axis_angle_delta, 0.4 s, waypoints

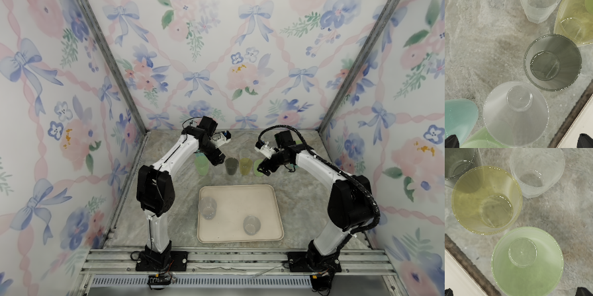R 397 -143 126, 36 37 -86, 76 -65 3, 91. L 424 94 162, 30 -32 -90, -82 -57 -7, 92. Camera -123 58 873, 64 1 -77, 1 -100 0

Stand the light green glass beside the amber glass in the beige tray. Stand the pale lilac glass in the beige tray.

right position: 0.3 0.3 0.7; rotation: 0.89 -0.15 0.43 0.9; gripper: 9.1
left position: -0.7 0.3 -1.3; rotation: 0.42 0.89 -0.17 3.4; gripper: 9.2
